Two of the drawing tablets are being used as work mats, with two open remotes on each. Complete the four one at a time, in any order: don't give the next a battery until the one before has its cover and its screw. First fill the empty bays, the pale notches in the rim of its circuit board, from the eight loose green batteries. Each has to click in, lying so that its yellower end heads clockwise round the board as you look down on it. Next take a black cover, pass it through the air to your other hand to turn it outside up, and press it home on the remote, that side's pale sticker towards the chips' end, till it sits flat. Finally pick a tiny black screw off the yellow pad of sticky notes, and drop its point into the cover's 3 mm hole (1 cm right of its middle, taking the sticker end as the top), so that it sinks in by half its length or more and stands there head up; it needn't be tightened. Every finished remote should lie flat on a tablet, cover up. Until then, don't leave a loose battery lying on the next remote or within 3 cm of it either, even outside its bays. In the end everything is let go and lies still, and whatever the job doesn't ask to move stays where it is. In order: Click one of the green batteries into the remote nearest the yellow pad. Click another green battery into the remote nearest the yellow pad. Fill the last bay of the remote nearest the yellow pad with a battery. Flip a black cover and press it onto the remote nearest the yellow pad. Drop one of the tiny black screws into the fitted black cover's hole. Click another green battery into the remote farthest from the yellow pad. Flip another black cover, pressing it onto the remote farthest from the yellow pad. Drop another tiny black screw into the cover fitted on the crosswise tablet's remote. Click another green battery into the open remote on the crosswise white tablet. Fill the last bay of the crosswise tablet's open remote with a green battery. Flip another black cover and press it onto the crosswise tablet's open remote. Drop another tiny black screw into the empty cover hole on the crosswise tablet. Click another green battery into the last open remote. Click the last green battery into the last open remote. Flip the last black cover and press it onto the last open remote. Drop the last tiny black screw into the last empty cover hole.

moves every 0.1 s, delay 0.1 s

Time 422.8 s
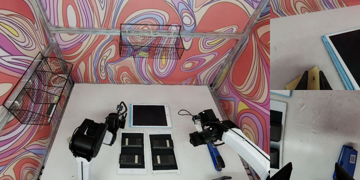C549 R596697334498597522598498518075 L488715385523543587596503473018

R501493502504501502500
R501493502503501502500
R500495501
R499499501
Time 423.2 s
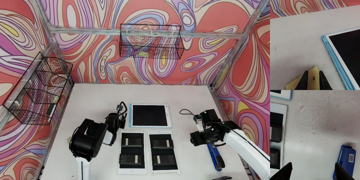C549 R597696334497597525599499516075 L488715385523543587596503473018

hold
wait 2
L500504500
L500508499498499500500
L500510499
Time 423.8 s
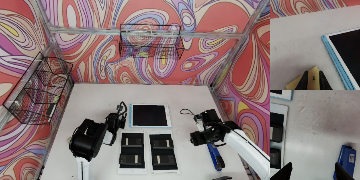C549 R596696334496597525599500516075 L488715385523543587596503472018

L499511499498499500500
L499508500
L499505500499499500500
L499502501
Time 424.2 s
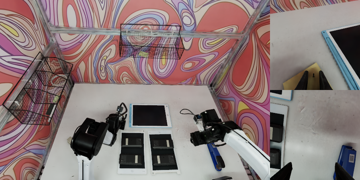C549 R596696334496597525599500516075 L487718384523546586596503472018

hold
hold
hold
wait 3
L500498502
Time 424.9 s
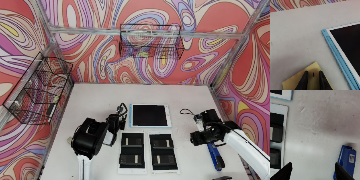C549 R596696335496597525599500516075 L487719384523547585596503472018

L500498502
L500498502
hold
hold
hold
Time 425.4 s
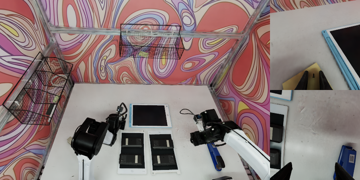C549 R596696335496597525599500516075 L487719384523546586596503473018

L500501500
L500502500499499500500
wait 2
L501502499
L501502498
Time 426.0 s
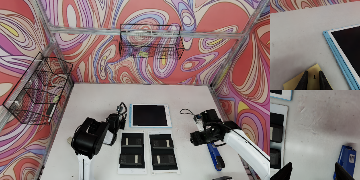C549 R596696335496597525599500516075 L487719385522546586596503474018

L501502498
L501502498
L501502498
L501502499
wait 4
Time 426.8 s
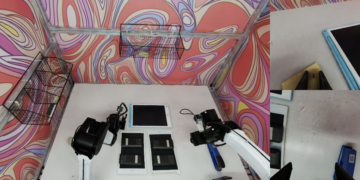C549 R596696335496597525599500516075 L487719384522547586596503474018

hold
L500502500500500500491
L499506499499500500491
L499508497498500501495
L499509496
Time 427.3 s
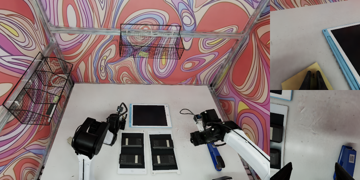C549 R596696335496597525599500516075 L487720384522547586596503474008

L499508496
L498508496
L498508496497500501492
L498509496497500501492
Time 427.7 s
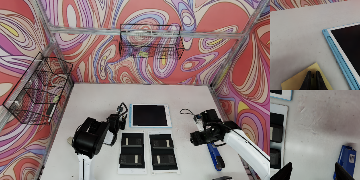C549 R596696335496597525599500516075 L488720384522547586596503474005

L498509496
L498508496
L498508496
L499497499501500500498
L500486502503500499498
L501476504506500498498
L501466506508500498498
L502461503505502499498
L502457501502504501498
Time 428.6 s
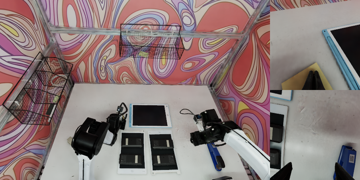C549 R596696335496597525599500516075 L488718384522547586596503474002

L505458492495507503498
L509462484489511505498
L512470471483513506498
L513479460479515508498
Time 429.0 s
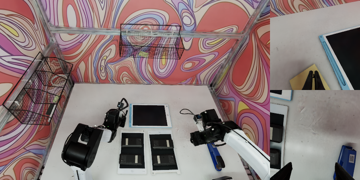C549 R596696335496597525599500516075 L489708382525553581595504469002

L515489448474516510498
L518494439472517512498
L519496430470518514498
L518497423469518515498
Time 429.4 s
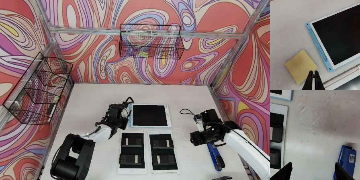C549 R596696335496597525599500516075 L493704370528573563590503456002

L518499414467518518498
L516501408466518520498
L514505404466517524498
L510508403468516526498
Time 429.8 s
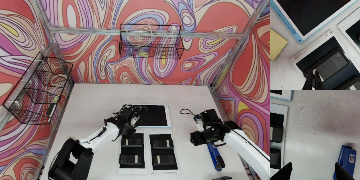C549 R596696335496597525599500516075 L503704346524592530578501437002

L504514415473513524498
L499518427478510522498
L494515452487504514498
L494512472494501508498
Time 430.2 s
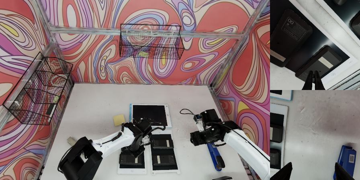C549 R596696335496597525599500516075 L508709321504600503564499423002

L493510486497498505498
L491511491497498505498
L494507494498499503498
L495504496
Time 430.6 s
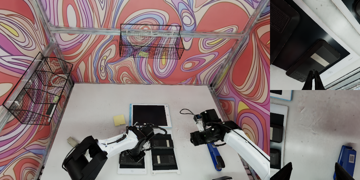C549 R596696335496597525599500516075 L507713316498600498564500423002

L497500497
L498499498
L497499497
L497499497
L498499498
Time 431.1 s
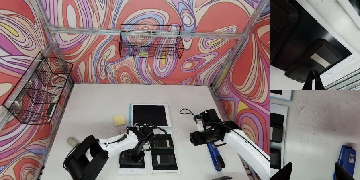C549 R596696335496597525599500516075 L507714316497600497564500424002

L499498499
L500498499
L500497499
L500497500
L500497501
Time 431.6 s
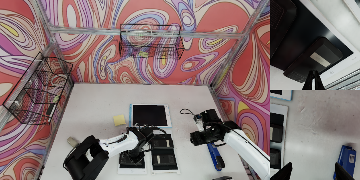C549 R596696335496597525599500516075 L506714315497600497565500424002

L500498500
hold
hold
hold
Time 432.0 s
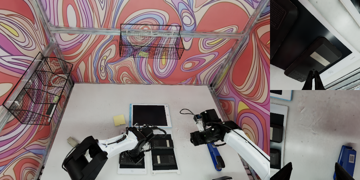C549 R596696335496597525599500516075 L506714315497600498565500424002

hold
L499503499498504501498
L498506499497509502498
L498508498497509503498
L497510498496507504498
L497511497496505504498
L497511497496503504498
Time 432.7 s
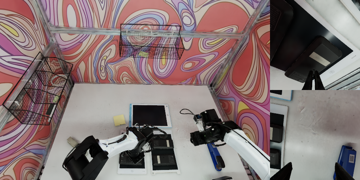C549 R596696335496597525599500516075 L506714315497600497561499420002

L497510497496503504498
L497510497496502504498
L497509498496502504498
L498507498497502503498
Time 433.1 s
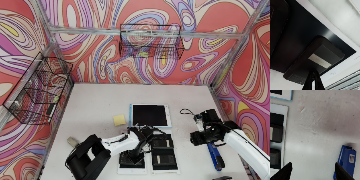C549 R596696335496597525599500516075 L506716315495600495560499420002

L498505498497502502498
L498505499498502502498
L498505499498502502498
L499504499498502502498
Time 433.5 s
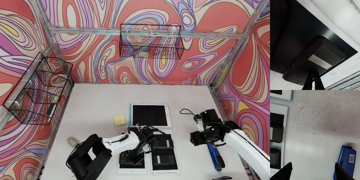C549 R596696335496597525599500516075 L505717315494600494559499420002

L499502499
hold
hold
hold
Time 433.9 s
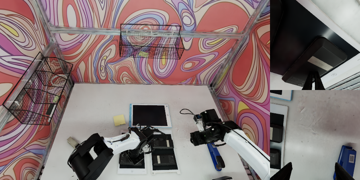C549 R596696335496597525599500516075 L505717315493600493558499419002

L500500500500500500514
L500500500500500500509
L500500500500500500506
L501499500
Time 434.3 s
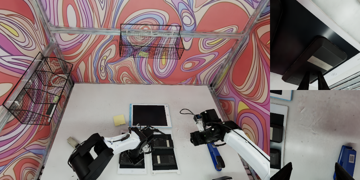C549 R596696335496597525599500516075 L505717315492599493558499419012

L501497500501500499500
L501495500501500498500
L501490500503500496500
L501485500504500495500
L501479501506500493500
L501476500507500491500
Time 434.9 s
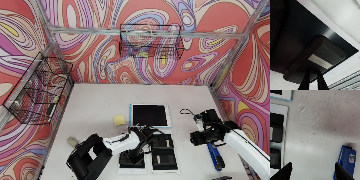C549 R596696335496597525599500516075 L505716315494600495558499419011

L500482499505500493500
L500489499503500496500
L500495499
L500497499
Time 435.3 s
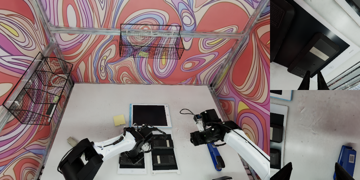C549 R596696335496597525599500516075 L505711315499600499558500419011

L500497499
L500497499
L500497500
L501497500
L501498501
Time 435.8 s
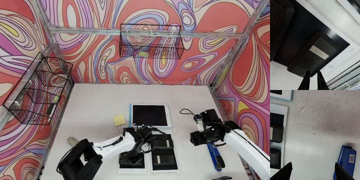C549 R596696335496597525599500516075 L505711315499600499558500418011

hold
hold
L502500501
L502500501
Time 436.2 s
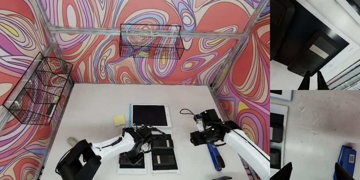C549 R596696335496597525599500516075 L505710314500600500558500418011

L502500501
hold
hold
hold
hold
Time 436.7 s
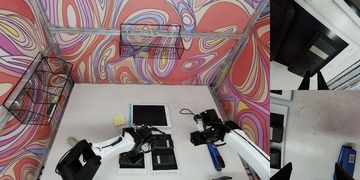C549 R596696335496597525599500516075 L505710315500600500558500418011

hold
L500495501502500498500
L500490501503499496500
L488482506505491495500
L475477511506482494500
L452476520506472494540
L434478526506465495540
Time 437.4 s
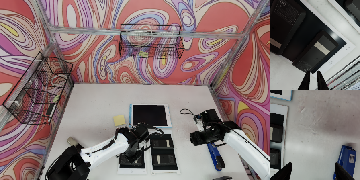C549 R596696335496597525599500516075 L502704317508599507565501424021

L424482528506462496540
L423486527506462496529
L432490524505466497520
L441493520505469497506
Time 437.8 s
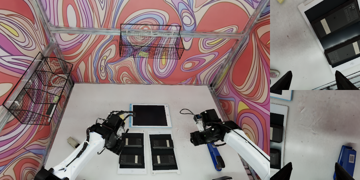C549 R596696335496597525599500516075 L478697327508598520591501458076

L462497513504478498500
L475499507503484498500
L489499505502491499500
L495500505502494499500
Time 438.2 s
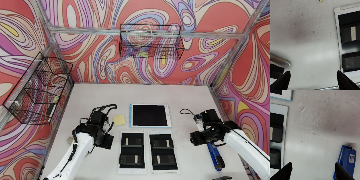C549 R596696335496597525599500516075 L465696331504597525598501480079

L497500504501496499500
L497500504501497499500
L497500504
L497500504
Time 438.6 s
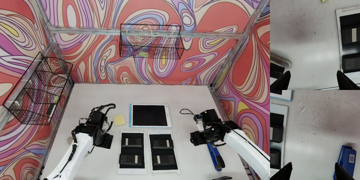C549 R596696335496597525599500516075 L465696331504597526598501482079

L498500503
L499500502
hold
hold
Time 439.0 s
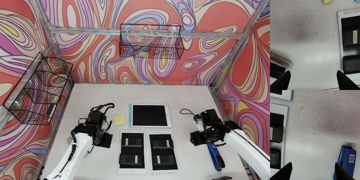C549 R596696335496597525599500516075 L464696332504596527599500484079

hold
hold
hold
hold
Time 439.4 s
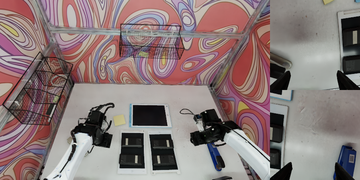C549 R596696335496597525599500516075 L464696332504596527599500484079

hold
hold
hold
hold
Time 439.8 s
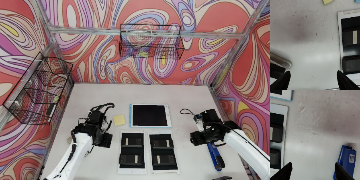C549 R596696335496597525599500516075 L464696332504596527599500484079

hold
hold
hold
hold
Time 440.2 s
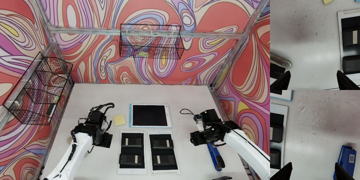C549 R596696335496597525599500516075 L464696332504596526599500484079

done
